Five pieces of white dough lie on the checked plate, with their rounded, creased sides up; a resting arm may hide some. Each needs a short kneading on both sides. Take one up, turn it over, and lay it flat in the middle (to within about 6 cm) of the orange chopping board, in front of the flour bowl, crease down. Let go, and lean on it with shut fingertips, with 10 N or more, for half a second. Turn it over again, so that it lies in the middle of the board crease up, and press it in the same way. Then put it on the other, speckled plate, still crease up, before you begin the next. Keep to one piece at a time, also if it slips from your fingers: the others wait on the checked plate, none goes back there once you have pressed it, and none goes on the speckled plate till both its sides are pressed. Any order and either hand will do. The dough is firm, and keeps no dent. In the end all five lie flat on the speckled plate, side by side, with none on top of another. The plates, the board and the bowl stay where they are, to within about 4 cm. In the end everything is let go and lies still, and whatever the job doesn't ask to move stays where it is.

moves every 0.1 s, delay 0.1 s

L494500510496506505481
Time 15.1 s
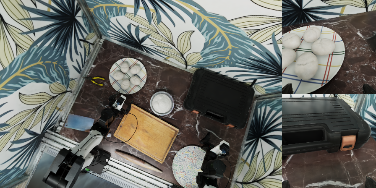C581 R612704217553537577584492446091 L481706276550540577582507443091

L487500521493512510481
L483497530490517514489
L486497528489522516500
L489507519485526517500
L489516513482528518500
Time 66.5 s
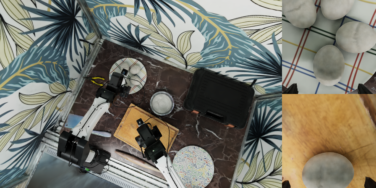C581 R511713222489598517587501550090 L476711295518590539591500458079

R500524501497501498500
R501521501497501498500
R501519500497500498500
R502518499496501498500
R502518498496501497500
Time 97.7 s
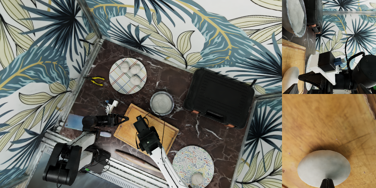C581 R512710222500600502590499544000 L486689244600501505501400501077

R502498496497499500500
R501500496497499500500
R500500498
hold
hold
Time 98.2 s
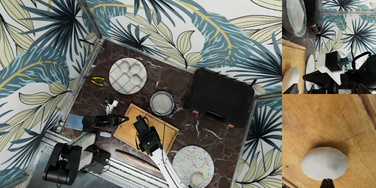C581 R512708222500600501590499544000 L486689244600501505501400501077

hold
hold
R500503501
R501503500
R501504500
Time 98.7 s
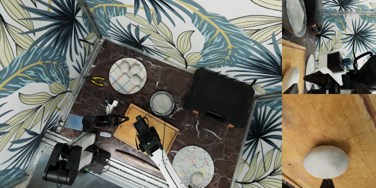C581 R512707222499600501589500545000 L486689244600501505501400501077

R500504500
R500506500499500499540
R500508500499500499540
R500511500499501499540
R500513499499501499540
R500516499499501499540
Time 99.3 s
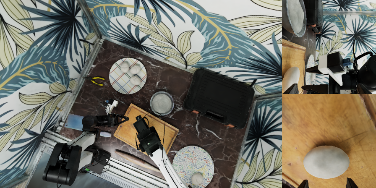C581 R512707222499600501589500545055 L486689244600501505501400501077

R501518499499501499527
R501521500499501499511
R500522500
R500522501
R500521501
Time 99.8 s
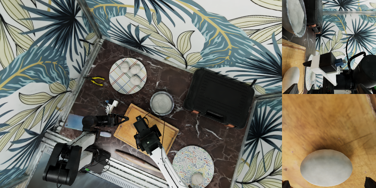C581 R512711221500600500589500545090 L486689244600501505501400501077

R500520501
R500520500
R500520500
R500520500
R500518500
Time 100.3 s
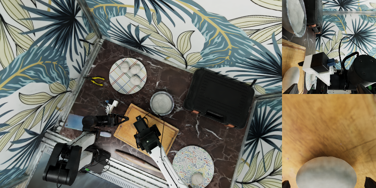C581 R512715222499600501589500545090 L486689244600501505501400501077

R501515499
R501512499
R501511498
R501511498
R502511498
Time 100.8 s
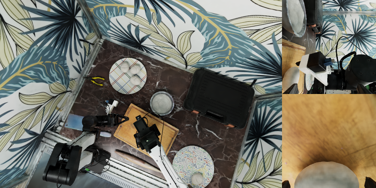C581 R511716222499600501589500545090 L486689244600501505501400501077

R502509498
R501506499
R500502500
hold
hold
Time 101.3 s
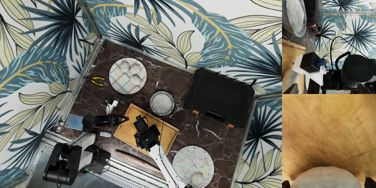C581 R512719221500600500589500545090 L486689244600501505501400501077

hold
R501500500500500500493 L501500500500501500506
R501500500501500500493 L501500500500501500506
R501500500500500500486
R500499500500500500486
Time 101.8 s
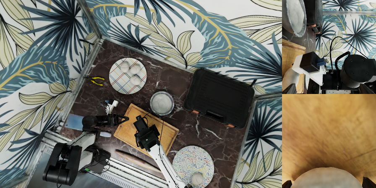C581 R512720221500600500590500545080 L486689244600501505501400501082

R500497501501500500486
R499497501501500500486
R499483501507498506486
R499468502513496511486
R500462503519494516486
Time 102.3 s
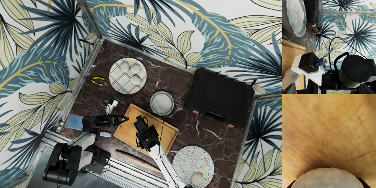C581 R513720220499600501589501545068 L486689244600501505501400501082

R497458508523492520493
R495459516527492523493
R494462519528491523493
R493464521529490523490
R493463521530490524490
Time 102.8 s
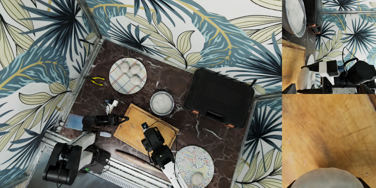C581 R517712217479595521585507551068 L486689244600501505501400501082

R494461522531490524490
R495459522532489525490
R495457523532489525490
R496456523533488525490
R496454522534488524490
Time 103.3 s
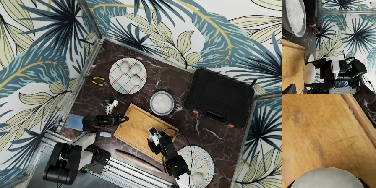C581 R521709219459582539580513558068 L486689244600501505501400501082

R497453521535488524490
R497451519536488524490 L511500494500503500500
R498449518536487524490 L523500488500507499500
R499447517537487524490 L532500484500510499500
R500445515538487523490 L534499486500509499500
